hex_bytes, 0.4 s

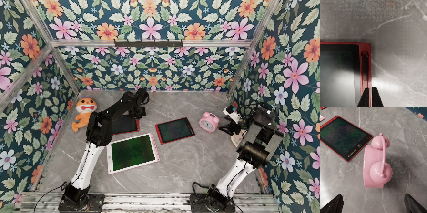R 357 770 503, -62 64 45, 60 1 80, 81. L -146 866 609, -3 98 18, 99 0 16, 5. Camera 898, 0 78 63, 100 0 0

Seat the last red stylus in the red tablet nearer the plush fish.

8008008008008008001EE89681488480A8007FBFFF
